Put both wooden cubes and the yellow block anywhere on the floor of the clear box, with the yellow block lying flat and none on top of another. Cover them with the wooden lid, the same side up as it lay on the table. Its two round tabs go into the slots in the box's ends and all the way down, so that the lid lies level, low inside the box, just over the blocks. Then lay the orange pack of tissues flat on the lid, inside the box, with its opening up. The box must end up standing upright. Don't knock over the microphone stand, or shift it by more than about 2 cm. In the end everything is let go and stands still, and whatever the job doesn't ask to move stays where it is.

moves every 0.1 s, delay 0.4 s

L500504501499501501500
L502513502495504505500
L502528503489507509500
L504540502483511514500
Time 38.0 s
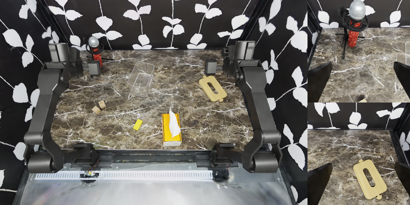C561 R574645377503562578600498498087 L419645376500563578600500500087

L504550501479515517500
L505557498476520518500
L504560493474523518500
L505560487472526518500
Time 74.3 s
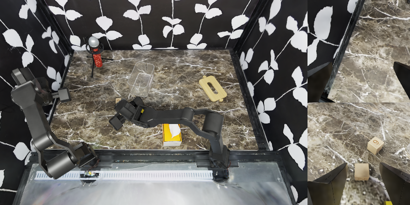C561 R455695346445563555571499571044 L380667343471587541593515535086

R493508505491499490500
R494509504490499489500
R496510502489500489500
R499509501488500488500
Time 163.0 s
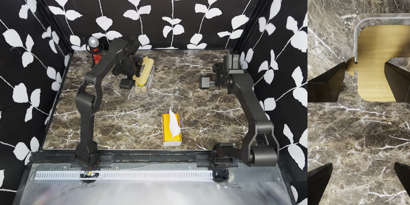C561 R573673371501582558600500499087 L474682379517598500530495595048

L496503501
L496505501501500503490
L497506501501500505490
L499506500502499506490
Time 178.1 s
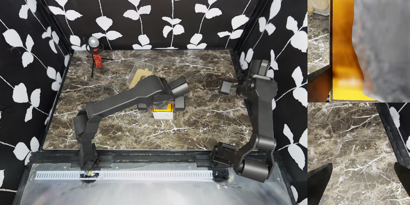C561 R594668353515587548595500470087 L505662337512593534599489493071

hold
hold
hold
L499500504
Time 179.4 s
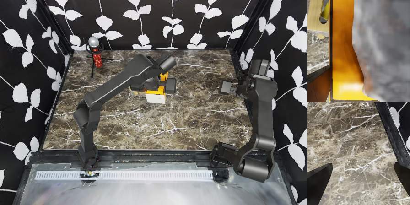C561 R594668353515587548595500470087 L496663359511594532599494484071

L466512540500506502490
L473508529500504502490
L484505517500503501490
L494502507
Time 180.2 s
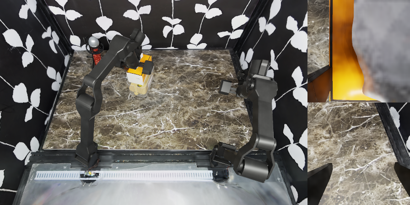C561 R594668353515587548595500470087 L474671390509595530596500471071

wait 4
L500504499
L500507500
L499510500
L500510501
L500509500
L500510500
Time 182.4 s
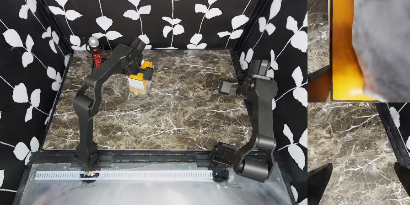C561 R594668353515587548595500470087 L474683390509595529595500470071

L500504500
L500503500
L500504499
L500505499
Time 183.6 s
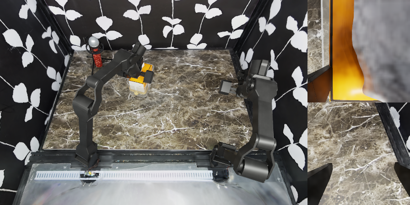C561 R594668353515587548595500470087 L474689390509595529595500470071

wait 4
L500500500500500500516
L500500499500500500516
L500500500500500500516
L500499500
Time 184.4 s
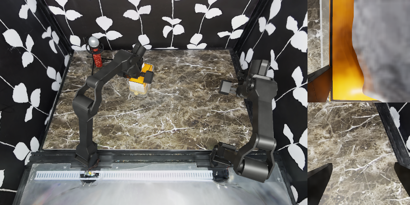C561 R594668353515587548595500470087 L474690390509595530595500470071

L500490500
L500484499
L498474494
L495469489
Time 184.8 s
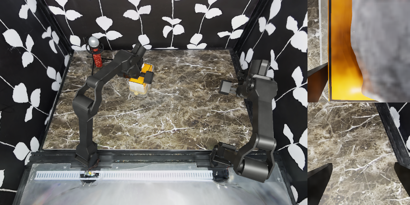C561 R594668353515587548595500470087 L475690390509595529595500470086

L492465482
L489464478
L488463476
L487463476
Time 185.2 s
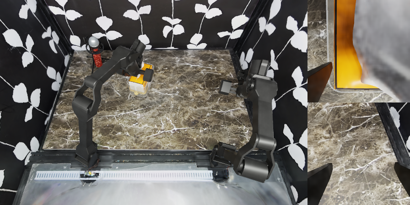C561 R594668353515587548595500470087 L474681388509595529595500470086

L489468480
L491473483
L495486491
L498495497
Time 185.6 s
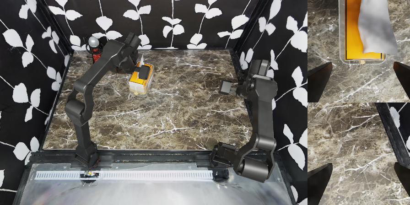C561 R594668353515587548595500470087 L470668380509595529595500470086

hold
hold
hold
hold
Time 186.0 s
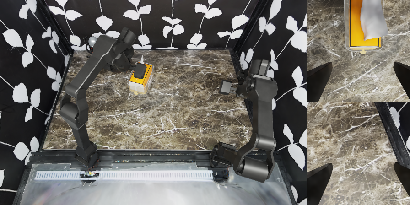C561 R594668353515587547595500470087 L467659374509595530595500470086

hold
hold
hold
hold
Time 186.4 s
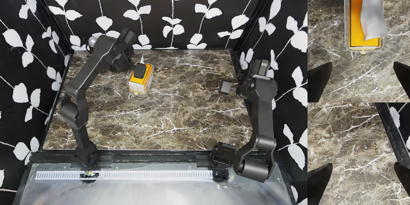C561 R594668353515587547595500470086 L467659374509595530595500470086

hold
hold
hold
hold
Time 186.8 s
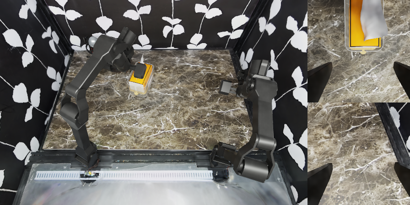C561 R594668353515587547595500470086 L467659374509595530595500470086

hold
hold
hold
hold
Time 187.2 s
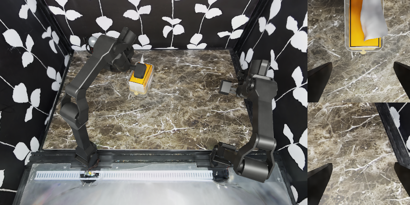C561 R594668353515587547595500470086 L467659374509595530595500470086

done
